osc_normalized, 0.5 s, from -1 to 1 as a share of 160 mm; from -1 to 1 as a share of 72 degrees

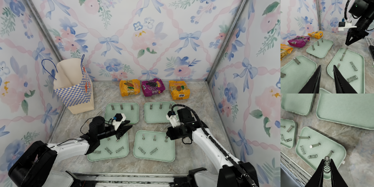R 243 -205 98, 29 40 -87, 31 -90 -31, 16. L 284 21 152, 42 -87 -26, -90 -44 1, 30. Camera -103 -56 878, 64 1 -76, -3 -100 -3

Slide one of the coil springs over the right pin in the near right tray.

[-0.025, 0.030, -0.003, -0.082, -0.113, 0.259, 1.00, 0.000, 0.000, 0.000, 0.000, 0.000, 0.000, 0.33]
